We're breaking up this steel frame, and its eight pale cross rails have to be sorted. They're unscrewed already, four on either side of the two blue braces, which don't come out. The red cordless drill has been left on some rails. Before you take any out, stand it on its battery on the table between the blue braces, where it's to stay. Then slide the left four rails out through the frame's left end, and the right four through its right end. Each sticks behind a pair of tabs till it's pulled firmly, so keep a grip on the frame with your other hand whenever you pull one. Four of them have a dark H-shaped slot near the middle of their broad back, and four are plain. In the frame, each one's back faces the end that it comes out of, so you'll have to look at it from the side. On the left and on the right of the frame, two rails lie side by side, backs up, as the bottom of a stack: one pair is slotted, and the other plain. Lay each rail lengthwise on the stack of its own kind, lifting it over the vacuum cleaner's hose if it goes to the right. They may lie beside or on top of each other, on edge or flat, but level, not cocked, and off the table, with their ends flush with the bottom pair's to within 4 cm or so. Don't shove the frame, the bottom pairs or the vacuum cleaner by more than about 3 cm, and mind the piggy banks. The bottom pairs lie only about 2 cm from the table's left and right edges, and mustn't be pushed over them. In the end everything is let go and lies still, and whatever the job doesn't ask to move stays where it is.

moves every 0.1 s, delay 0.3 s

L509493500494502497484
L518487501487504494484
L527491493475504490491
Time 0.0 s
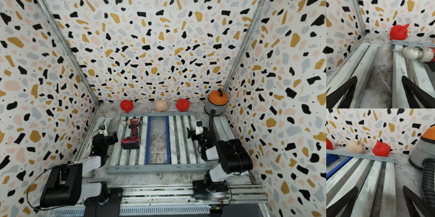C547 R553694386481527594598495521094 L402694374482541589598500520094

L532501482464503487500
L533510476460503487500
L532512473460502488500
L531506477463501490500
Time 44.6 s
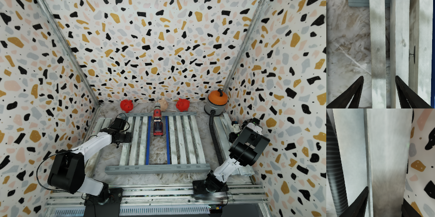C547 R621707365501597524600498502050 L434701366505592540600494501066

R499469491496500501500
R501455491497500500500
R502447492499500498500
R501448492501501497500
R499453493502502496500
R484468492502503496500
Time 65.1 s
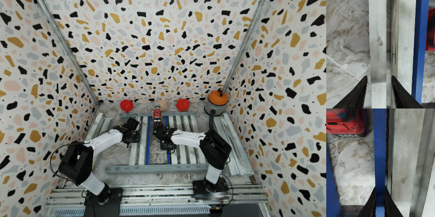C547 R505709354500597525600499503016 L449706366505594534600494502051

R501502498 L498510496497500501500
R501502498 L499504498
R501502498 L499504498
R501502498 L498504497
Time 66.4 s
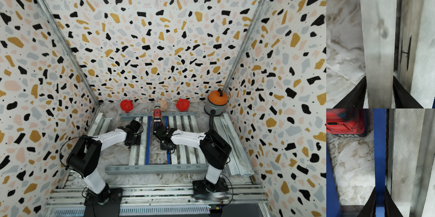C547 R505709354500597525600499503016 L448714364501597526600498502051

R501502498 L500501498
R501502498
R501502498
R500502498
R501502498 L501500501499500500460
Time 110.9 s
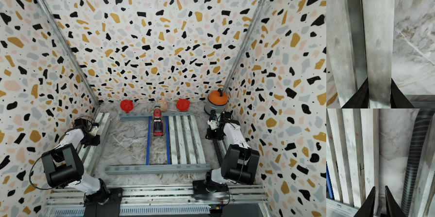C547 R572693364475594525597524505029 L383703359497597525600504497035

L498500497
L498500497
L499501494497500501500
L501501491495500500500
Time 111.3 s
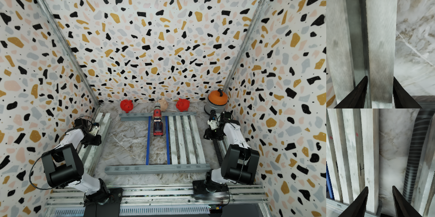C547 R572693364475594525597524505051 L384703360498596526600503497048

L502487487494500499500
L503473484493500499500
L501457487496500500500
L498447491
L501450493501499502500
L503457493501497502500
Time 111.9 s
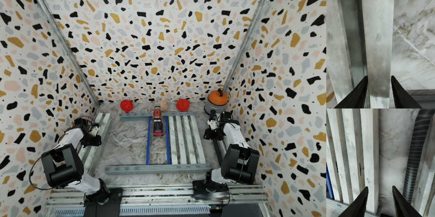C547 R572693364475594524597525505051 L385701357500598521600500497048

L515473491500495501500
L525483491500493501500
L543491490500493500500
L554499487500492499500
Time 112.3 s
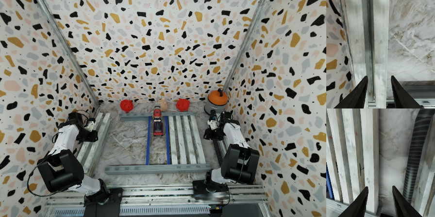C547 R572693364475594524597525505051 L385687357499597524600502498048

L560504483499491498500
L560504484499490499500
L558504486500489499500
L557504488501489499500
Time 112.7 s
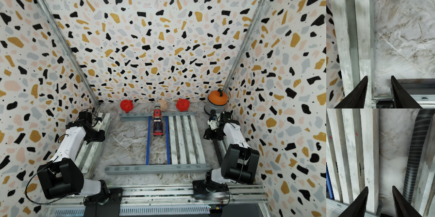C547 R572693364475594524597525505051 L401685356499597525600501500048

L556505489502489499500
L557505493503490500500
R504500501500503498500 L557506496503490500500
R508501502500506496500 L558508499503491500500
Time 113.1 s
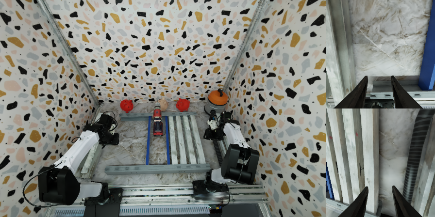C547 R572693364475594524597525505051 L423688351502597523600498501049

R497503505501508488500 L558511501502491501500
R485505508502510480500 L560509505504492500500
R470509509504506478500 L561506509505494500500
R467512507505505480500 L560506510506495499500
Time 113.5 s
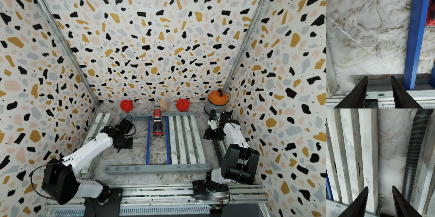C547 R573694364478595524597522503051 L445692347502598522600497502049

R481520508505505487500 L550509513506497499500
R490527511505504493500 L540513515506498499500
R500535510503505497500 L524522518506499499500
R501539509502504498500 L515529521506499499500
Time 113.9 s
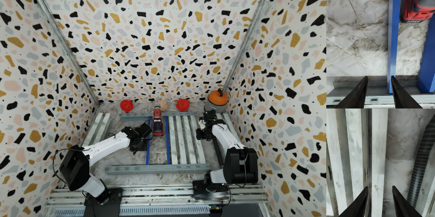C547 R560696366494596526600504508051 L466697346502598522600497502049

R502534506501503499500 L505533519505499501500
R501528504 L499538514503499503500
R501520501501502499500 L493531510502499504500
R502516497499502499500 L490522508501499504500
